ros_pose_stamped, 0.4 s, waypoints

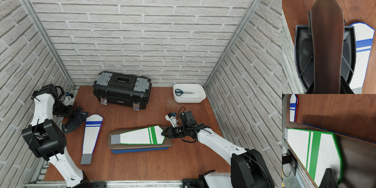R 261 -120 96, 16 71 -68, 24 -70 -67, 0. L 376 455 135, 10 -12 -99, -13 -99 11, 27. Camera -44 44 864, 63 -4 -78, -3 -100 2
right_pose: {position: {x: 0.2614, y: -0.1203, z: 0.0963}, orientation: {x: -0.914, y: -0.080, z: -0.123, w: 0.379}}
right_gripper: {position: 0.0000}
left_pose: {position: {x: 0.3765, y: 0.4548, z: 0.1354}, orientation: {x: 0.995, y: -0.061, z: 0.054, w: 0.059}}
left_gripper: {position: 0.0271}

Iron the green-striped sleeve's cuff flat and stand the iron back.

right_pose: {position: {x: 0.2572, y: -0.1269, z: 0.0867}, orientation: {x: -0.923, y: -0.072, z: -0.111, w: 0.360}}
left_pose: {position: {x: 0.4685, y: 0.4629, z: 0.1403}, orientation: {x: 0.992, y: -0.051, z: 0.106, w: 0.041}}
left_gripper: {position: 0.0000}
